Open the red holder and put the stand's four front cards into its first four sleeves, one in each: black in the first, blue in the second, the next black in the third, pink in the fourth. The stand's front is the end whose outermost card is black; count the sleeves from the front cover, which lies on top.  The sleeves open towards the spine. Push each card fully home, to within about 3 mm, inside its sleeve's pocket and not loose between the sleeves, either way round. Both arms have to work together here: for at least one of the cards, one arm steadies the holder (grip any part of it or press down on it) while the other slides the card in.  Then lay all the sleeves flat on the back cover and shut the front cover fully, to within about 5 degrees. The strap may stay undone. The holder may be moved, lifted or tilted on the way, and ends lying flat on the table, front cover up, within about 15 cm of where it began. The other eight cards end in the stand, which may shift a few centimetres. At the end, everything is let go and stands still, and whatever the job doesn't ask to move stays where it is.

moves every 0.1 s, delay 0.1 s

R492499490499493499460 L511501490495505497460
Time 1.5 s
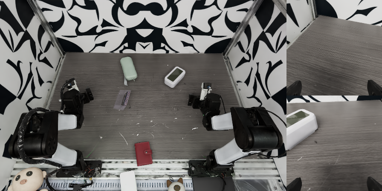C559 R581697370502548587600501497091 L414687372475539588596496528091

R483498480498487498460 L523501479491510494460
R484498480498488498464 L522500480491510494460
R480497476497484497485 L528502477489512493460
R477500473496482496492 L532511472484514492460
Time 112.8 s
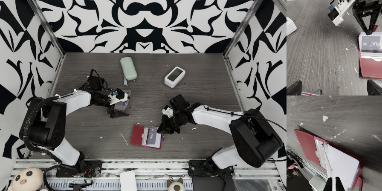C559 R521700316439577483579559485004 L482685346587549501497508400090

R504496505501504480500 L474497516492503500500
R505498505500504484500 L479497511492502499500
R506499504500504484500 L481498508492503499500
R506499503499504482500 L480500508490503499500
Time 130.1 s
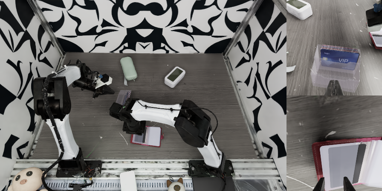C559 R494702316508600496599492487025 L462685366586551496496500400000

R501486501
R501488501
R501492501
R502497501
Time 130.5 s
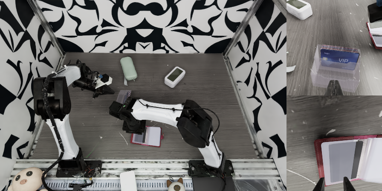C559 R494699316507600497599493487025 L462685366586551496496500400000

hold
R501502500
R500502500
R500502500
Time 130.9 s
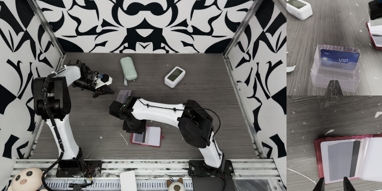C559 R494698316508600497599492487025 L462685366586551496496500400000

hold
R500502500
R500502500
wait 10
R505504497501500506540
R510507495501500511540
R510509495501499512531
R498504500502499514512
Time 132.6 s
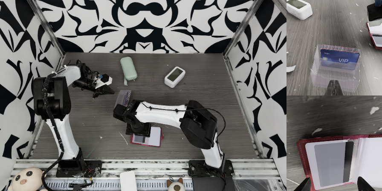C559 R499702313507600497599492487067 L462685366586551496496500400000

R488500506502499513506
R489504506501499510500
R491505504500499507500
R494504503500499505500
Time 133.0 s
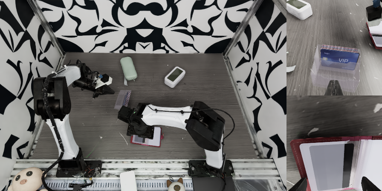C559 R499705313499600499599501486076 L462685366586551496496500400000

R495504502500499504500
R496505502499499503500
R497505501499499503500
R498507501
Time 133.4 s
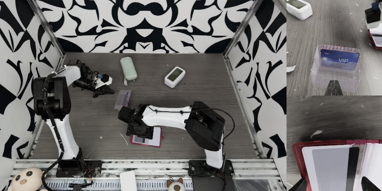C559 R498706314497600500599503486076 L462685366586551496496500400000

R499509500
R500509500
R500508500
R500508500
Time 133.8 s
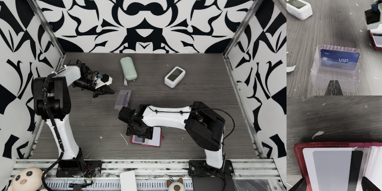C559 R498707314496600500599504486076 L462685366586551496496500400000

R500508500
R500508500
R500508500
R500508500
R500508500
R500508500
R498507500498499501495
R496507501498499501495
R497507500498499501494
R498507500498499500494
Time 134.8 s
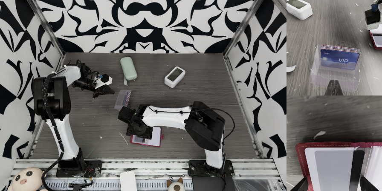C559 R497707314495600501599505486070 L462685366586551496496500400000

R498507500498499500494
R499507500498499499494
R499507500498499499494
R499507500498499499494
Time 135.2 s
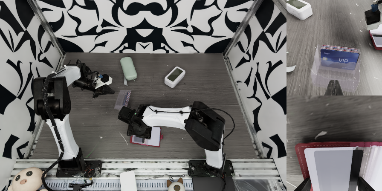C559 R497707314494600501599506486063 L462685366586551496496500400000

R500507500498499499494
R501506500498499499494
R502506499499499499494
R503507499499499499495
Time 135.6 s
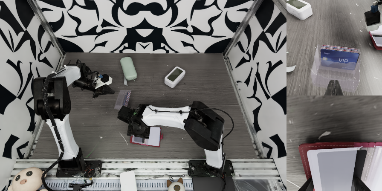C559 R496707314493600500599507487055 L462685366586551496496500400000

R503507499
R504506499
R504506499
R504506499
R503502501499500500500
R502497503499500502500
R503493502500500505500
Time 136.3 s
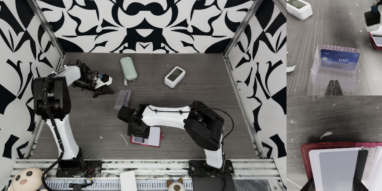C559 R496707314493600499599507487052 L462685366586551496496500400000

R503489502501500507500
R503490502502500506500
R503490502502500505500
R502490502501500503500
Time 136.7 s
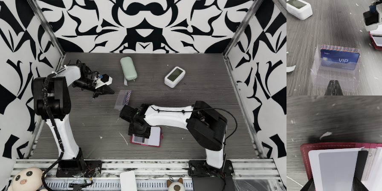C559 R496706314489599499599511487051 L462685366586551496496500400000

R502490502
R502490502
R503490502
R502491502
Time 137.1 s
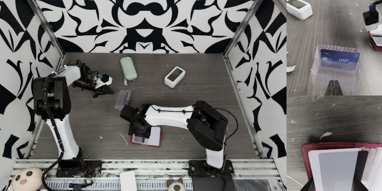C559 R496706315488599498598512487051 L462685366586551496496500400000

R501492502
R499494501
R499496499
R500498499
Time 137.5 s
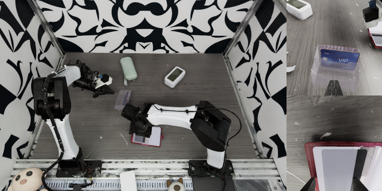C559 R497704315486599499598513487051 L462685366586551496496500400000

hold
hold
hold
R501500500501500500518
R502499500501500500518
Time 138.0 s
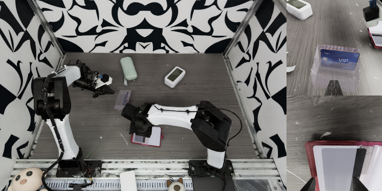C559 R497704315486599499598513487055 L462685366586551496496500400000

R503501500500500500510
R502504501
R501507500
R499508500
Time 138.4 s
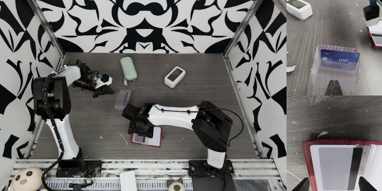C559 R498705315487599499598512487068 L462685366586551496496500400000

R497509501
R496509502
R496511502
R497512502
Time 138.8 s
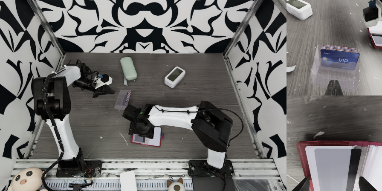C559 R498706315487599499598513487068 L462685366586551496496500400000

R497511502
R497510501
R497509501
R498509501
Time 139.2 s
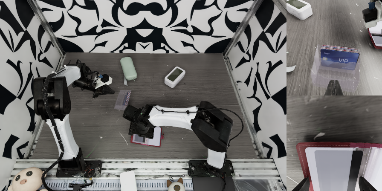C559 R498706315486599500598514487068 L462685366586551496496500400000

R498509501
R498509501
R499509501
R500508500
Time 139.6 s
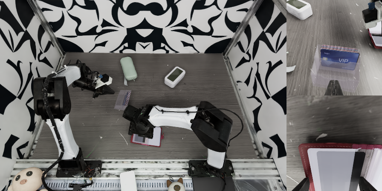C559 R497707315486599500598514487068 L462685366586551496496500400000

R500506500
R500506500
R500505500
R500505500
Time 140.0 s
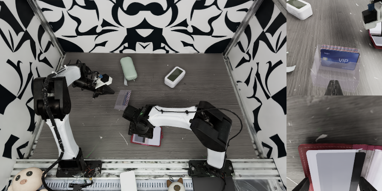C559 R497707315486599500598514487068 L462685366586551496496500400000

R500505500500500499495
R499505500500500499495
R498505500500500499494
R497504500499500500494
R496504500499500500494
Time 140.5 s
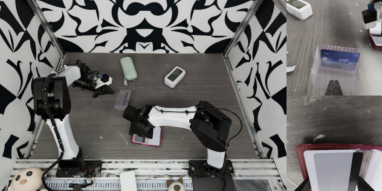C559 R498707315487599500598513487063 L462685366586551496496500400000

R496504500499500500494
R497504500500500500494
R497504500500500500494
R498505500500500499495
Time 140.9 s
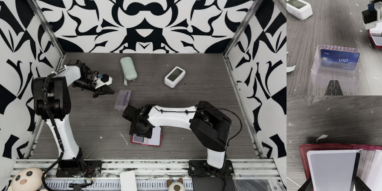C559 R497707315486599500598514487055 L462685366586551496496500400000

R498505500
R498505500
R499505500
R499503500500500499514
R499501500500500499509
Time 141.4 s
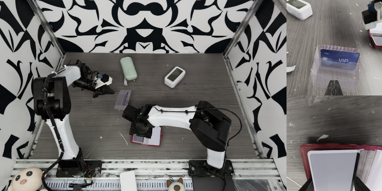C559 R497707315486599500598514487057 L462685366586551496496500400000

R499497500
R501493500
R501485500
R500477500
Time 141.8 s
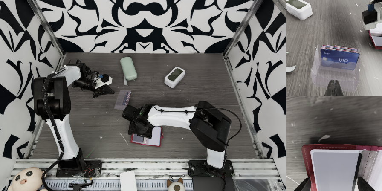C559 R497707315485599500598514487064 L462685366586551496496500400000

R497468509500501501500
R494460519501502504500
R493456525501502505500
R492458531501502507500
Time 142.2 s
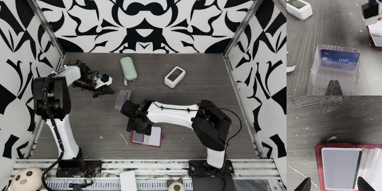C559 R495699321484599501598516486064 L462685366586551496496500400000

R491463532501501508500
R490469531500501509500
R489474532499501509500
R487478533499501509500
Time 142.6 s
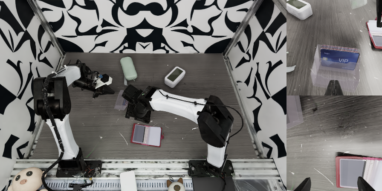C559 R492690331476597505595524483064 L462685366586551496496500400000

R486480533499501509500
R486480534500500509500
R485479533500500509500
R486479530500500509500
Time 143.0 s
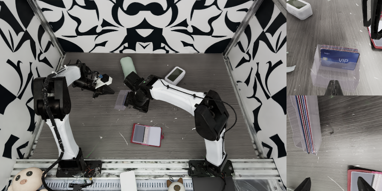C559 R489686344469595507593532480064 L462685366586551496496500400000

R488482522499500508500
R490488517499499506500
R491493514499499505500
R491495513499499505500
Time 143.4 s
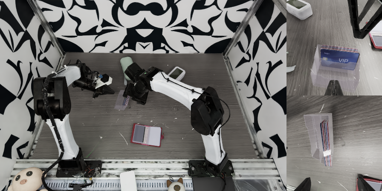C559 R486683354463593508590538479064 L462685366586551496496500400000

R492495511499499504500
R492493510500499504500
R492491509500499504500
R493491508500499504500
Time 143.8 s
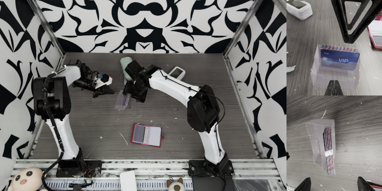C559 R485685357462592507590538478064 L462685366586551496496500400000

R493492509500500505500
R494493509500500504500
R494492507500500504500
R493491505501499504500
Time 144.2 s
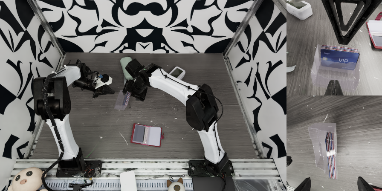C559 R485685359461592507589539478064 L462685366586551496496500400000

R494490502501499504500
R494490501501499504500
R494490501501499504500
R494490501501499503500
R495491502501499503500
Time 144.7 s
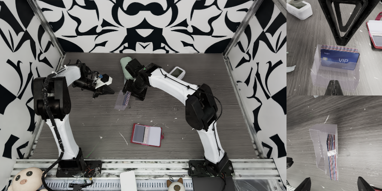C559 R485685360460592507589540478064 L462685366586551496496500400000

R496491502
R498494501
R499497500
R499497501
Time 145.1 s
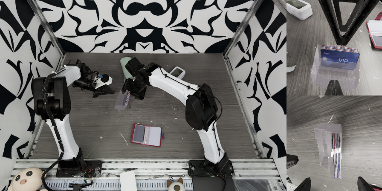C559 R483684360458591507588542479064 L462685366586551496496500400000

R500497501
R500498501
hold
hold
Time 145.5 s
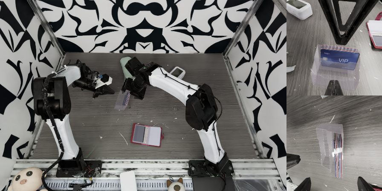C559 R483683360458590508588543479064 L462685366586551496496500400000

hold
R501502499500500500476 L507509498
R502504500500500500476 L515518497500499500500
R502506500500500500488 L521525495
R503508499 L525526496501498500500
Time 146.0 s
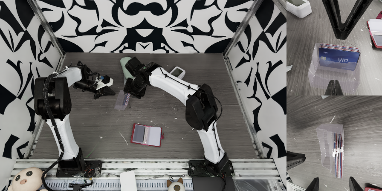C559 R483683361458590508588543479041 L464689365586551496496498400000

R504508498 L518515503503498499500
R504508497 L509509507504497499500
R503507498499499500500 L504506509505498499500
R503508498 L501510506503499499500
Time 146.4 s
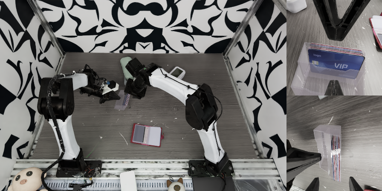C559 R484685361458590508588543479041 L469696364585552497498498400000

R503508498 L499513503
R504509497 L498516502
R504508497500499499500 L497519501
R503506498 L497520499
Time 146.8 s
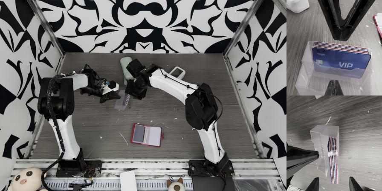C559 R484687361458591507588542479041 L469697365586551498498500400000

R502504498 L496518499
R503505498 L494521499
R503505498 L493524499
R504505498500499500500 L492526499
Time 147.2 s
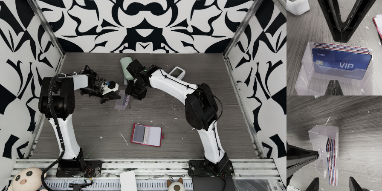C559 R484688361458590507588543480041 L469697365588548498498501400000

R503505498 L491528499498500504500
R503504498 L491528499498500505500
R502502498 L492528499498500506500
R502501497 L492527499499500507500
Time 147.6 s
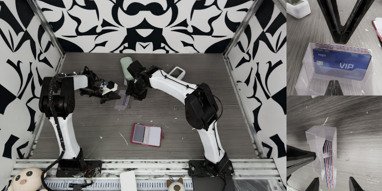C559 R485689361458590507588543481041 L469697365589545498498501400000

R502501497 L492528499498500508500
R502501497 L492528499498500508500
R502499498 L492528499498500508500
R501497499 L492527498499500508500
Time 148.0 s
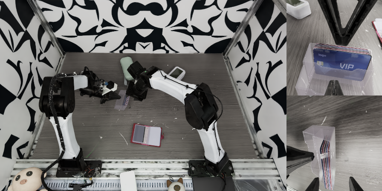C559 R485690360458591506589542481041 L469697365590544499498501400000

R501496499 L492527498499500509500
R500495500 L492527498499500509500
R499494501 L492527498498500509500
R500495501 L492527497498500509500
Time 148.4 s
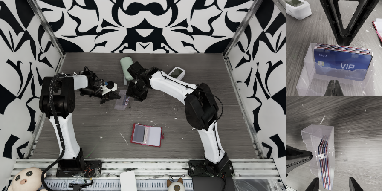C559 R485690360458591506589542481041 L469697365590543499498501400000

R500497501 L492527497498500509500
L492527497498500509500
L492527497498500509500
L492527497498500509500
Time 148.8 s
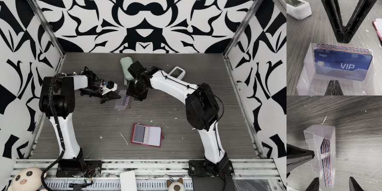C559 R485689360458590507588543481041 L469697365590543499498502400000

R495503502 L492527497498500509500
R490506504500502500500 L492527497498500509500
R488511505 L492527497498500509500
R487518505500501500500 L492527497498500509500
R489526503 L492527497498500509500
R490532501498501498500 L492527497498500509500
